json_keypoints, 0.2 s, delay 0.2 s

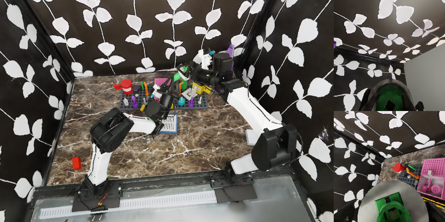R 404 -119 326, 65 70 -30, 28 -58 -77, 90. L 403 -72 287, 81 -41 42, -10 61 79, 28. Camera -160 3 880, 55 -4 -84, -9 -100 -1
{"right": {"points": [325.8, -203.1, 361.7, 388.8, -87.4, 368.1, 419.1, -151.1, 284.2]}, "left": {"points": [305.7, -23.6, 236.9, 401.0, -57.9, 305.6, 405.7, -87.0, 268.1]}}

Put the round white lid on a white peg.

{"right": {"points": [326.3, -203.7, 361.3, 397.6, -104.7, 346.0, 412.2, -136.1, 304.9]}, "left": {"points": [305.5, -23.3, 237.6, 401.9, -65.7, 296.0, 403.9, -78.0, 280.4]}}
